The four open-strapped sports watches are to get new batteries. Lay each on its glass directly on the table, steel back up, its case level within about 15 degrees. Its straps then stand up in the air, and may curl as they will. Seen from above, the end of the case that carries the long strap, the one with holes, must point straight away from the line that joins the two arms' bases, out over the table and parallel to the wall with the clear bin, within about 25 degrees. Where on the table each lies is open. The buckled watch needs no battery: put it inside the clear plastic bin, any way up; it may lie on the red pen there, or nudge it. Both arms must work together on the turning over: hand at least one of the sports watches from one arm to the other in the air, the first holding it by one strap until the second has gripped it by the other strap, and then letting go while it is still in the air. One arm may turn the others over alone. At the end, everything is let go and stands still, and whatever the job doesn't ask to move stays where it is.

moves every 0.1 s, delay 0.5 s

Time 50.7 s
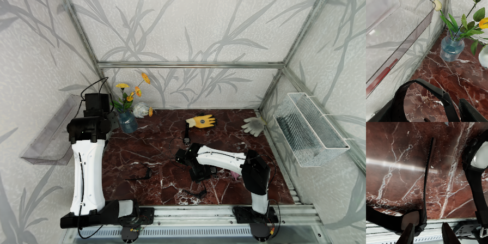C550 R528700318526596486593479529032 L412622352453567558582508557071

L463485490510483496490
L463486490511483496490
L464488488510483496490
L464488487509483495490
L478488492508489497490
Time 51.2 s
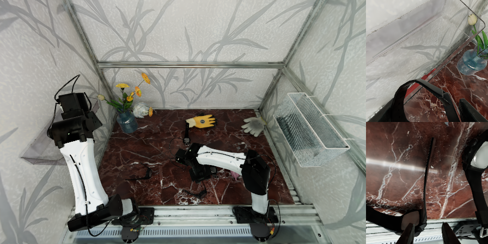C550 R528700318526596486593479529032 L395618345441564549566503575071

L489502495504494495490
L499513497501499494490
L499519499500500493490
L500515499500500494490
L500510500501500496490
